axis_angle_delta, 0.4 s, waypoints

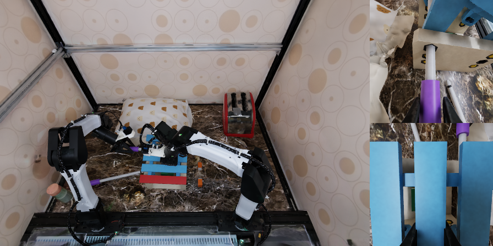R 224 26 179, 21 34 -92, 98 -5 20, 32. L 313 206 113, -17 -77 -62, -98 6 20, 28. Camera -151 -56 866, 64 -1 -76, -1 -100 0

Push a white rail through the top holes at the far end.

right position: 0.0 0.0 0.0; gripper: 2.2
left position: 0.2 0.2 -0.1; rotation: 0.72 -0.61 -0.33 1.0; gripper: 1.9
